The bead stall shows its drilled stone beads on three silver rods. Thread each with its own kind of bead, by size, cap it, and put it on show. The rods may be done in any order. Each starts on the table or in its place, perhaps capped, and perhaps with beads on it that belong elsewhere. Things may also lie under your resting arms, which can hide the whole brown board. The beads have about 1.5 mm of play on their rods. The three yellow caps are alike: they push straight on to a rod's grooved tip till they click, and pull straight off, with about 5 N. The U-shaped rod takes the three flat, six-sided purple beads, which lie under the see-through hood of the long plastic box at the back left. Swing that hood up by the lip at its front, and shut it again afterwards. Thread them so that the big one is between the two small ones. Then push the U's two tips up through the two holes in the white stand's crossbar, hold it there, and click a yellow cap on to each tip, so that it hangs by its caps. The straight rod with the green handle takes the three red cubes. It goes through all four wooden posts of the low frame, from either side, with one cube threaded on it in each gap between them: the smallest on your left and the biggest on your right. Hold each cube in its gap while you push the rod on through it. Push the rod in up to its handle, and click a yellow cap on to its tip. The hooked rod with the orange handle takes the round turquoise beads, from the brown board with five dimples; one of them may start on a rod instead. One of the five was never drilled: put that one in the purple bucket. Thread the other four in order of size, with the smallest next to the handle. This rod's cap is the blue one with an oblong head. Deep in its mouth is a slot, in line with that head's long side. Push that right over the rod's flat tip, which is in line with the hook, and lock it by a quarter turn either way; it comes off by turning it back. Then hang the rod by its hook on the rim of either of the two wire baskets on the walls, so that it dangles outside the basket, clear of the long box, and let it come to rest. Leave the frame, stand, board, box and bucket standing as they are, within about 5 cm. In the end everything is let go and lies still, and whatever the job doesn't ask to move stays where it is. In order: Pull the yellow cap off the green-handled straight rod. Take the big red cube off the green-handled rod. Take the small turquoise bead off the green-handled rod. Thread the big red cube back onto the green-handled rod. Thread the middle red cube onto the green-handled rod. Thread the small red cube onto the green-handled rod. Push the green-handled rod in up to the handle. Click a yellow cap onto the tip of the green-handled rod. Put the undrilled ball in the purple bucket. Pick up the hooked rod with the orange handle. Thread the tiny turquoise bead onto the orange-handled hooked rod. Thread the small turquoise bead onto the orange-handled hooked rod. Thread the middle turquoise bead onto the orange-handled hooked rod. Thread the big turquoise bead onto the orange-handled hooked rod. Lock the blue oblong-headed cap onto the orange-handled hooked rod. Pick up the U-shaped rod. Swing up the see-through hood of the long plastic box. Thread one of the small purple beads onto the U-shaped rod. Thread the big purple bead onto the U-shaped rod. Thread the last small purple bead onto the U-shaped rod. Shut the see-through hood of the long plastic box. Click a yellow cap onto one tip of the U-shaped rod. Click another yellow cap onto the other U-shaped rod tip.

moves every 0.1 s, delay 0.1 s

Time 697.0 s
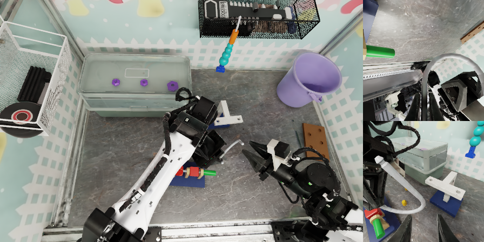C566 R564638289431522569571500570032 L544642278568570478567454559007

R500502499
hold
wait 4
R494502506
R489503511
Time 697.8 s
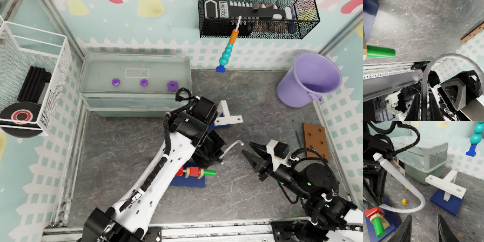C566 R564639289431523569571501570032 L544642278568570478567454559007

R487504514501500500500
R488497514503500501500
R491486511505500503500
R491482511506500504500
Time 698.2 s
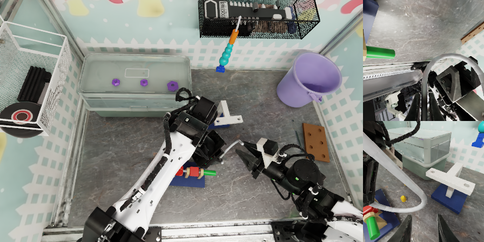C566 R561645291432527568571501571032 L544642278568570478567454559007

R491482510505500504500
R491486511504500503500
R491488511503500502500
R491488511503500502500
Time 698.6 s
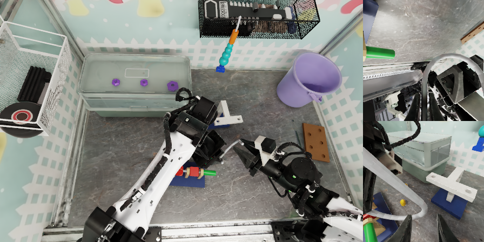C566 R559645293431525568570501571032 L544642278568570478567454559007

R491488510503500502500
R493488508503500502500
R495488506503500502500
R497488505503500502500
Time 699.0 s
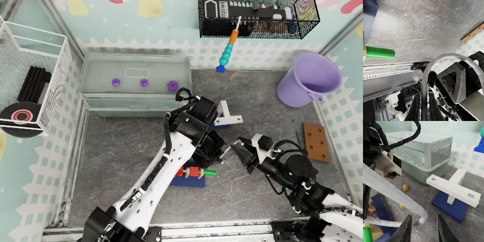C566 R557645295431524568570501571032 L544642278568570478567454559007

R497488505503500502500
R497489505
R497490505
R498492504
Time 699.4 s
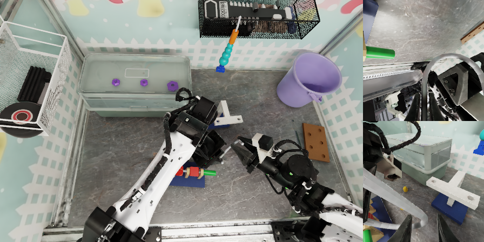C566 R557643295431523568570500571032 L544642278568570478567454559007

R499495502
R500498501
hold
hold
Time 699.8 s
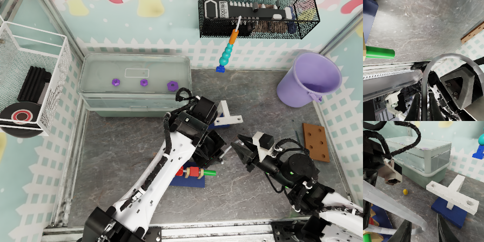C566 R556642296430521569570500571032 L544642278568570478567454559007

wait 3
R500501500500500499468
R500501500499500499468
R500501500499500499488
R500500500499501501492
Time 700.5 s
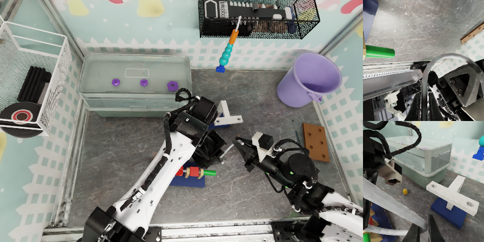C566 R556642296430521569570499572009 L544642278568570478566455560007

R500500500499501501492
R501500500499501501492
L500500501501501500526
L500500500501501500526
L500500500501500500520
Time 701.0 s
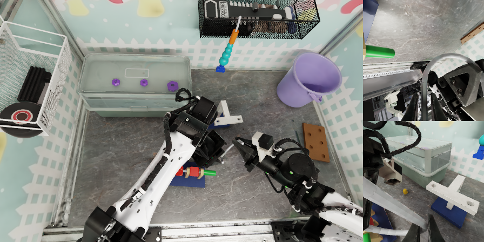C566 R556642296431522569570500571009 L544642278568570478566454559022

hold
hold
hold
L493494503
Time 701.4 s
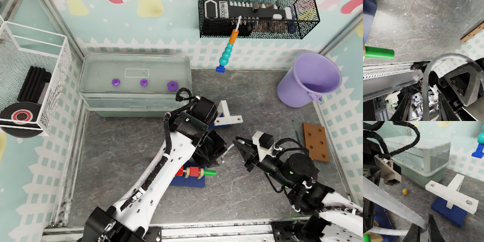C566 R556642296431522569571501571009 L544642278568570478567454559032

L487488504
L482481506
L480476507
L475472508503501502500
L469472507505501505500
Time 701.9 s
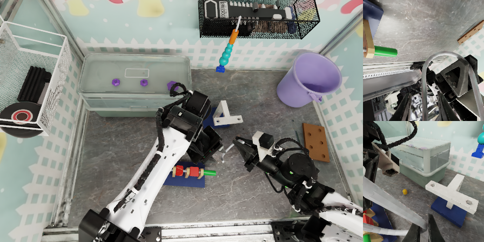C566 R556642296431522569571501571009 L540638281568570480566453559032

L471477505505501505500
R495505501497505500492 L466482506509501509500
R491510503494511500492 L461484507513501512500
R491511503493512500492 L465485507514501511500
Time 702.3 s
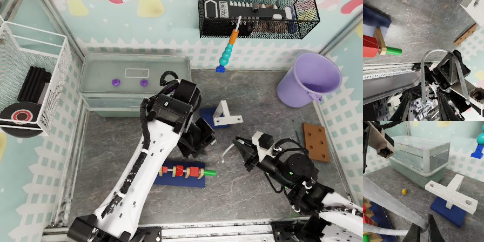C566 R556642296432522570572500570009 L532631284566574485567451555032

R493516506491516501492 L461484510517501512500
R497519507489520501492 L457484510520501513500
R498517506490517501492 L462484508518501511500
R497517507490518501492 L459485510520501511500
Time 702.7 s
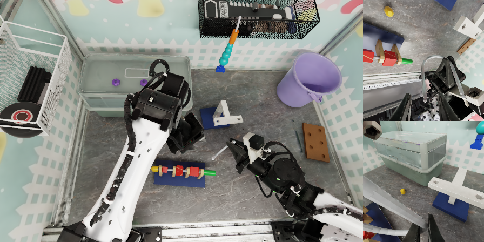C566 R551645296440527575579504561009 L522629289558582495573451549032

R497518509490521501492 L457488512521501512500
R497517508491518501492 L463491512519501511500
R492519509490518501492 L461495513520501512540
R492521514489520501492 L459498516521501513540
